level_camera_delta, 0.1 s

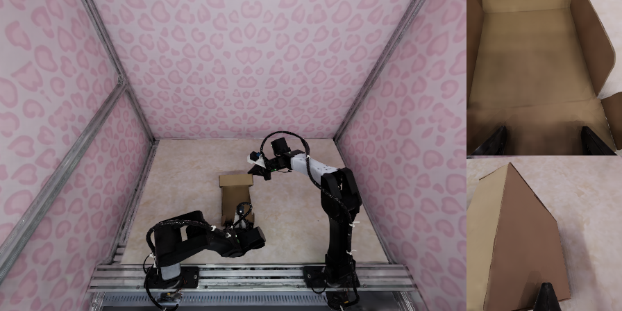R 85 767 524, -83 56 2, 3 2 100, 0. L 30 877 328, 4 64 76, 100 -1 -5, 70. Camera 892, 0 77 63, 100 0 0

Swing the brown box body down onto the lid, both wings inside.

R500496484500497500500 L498508494496501502499
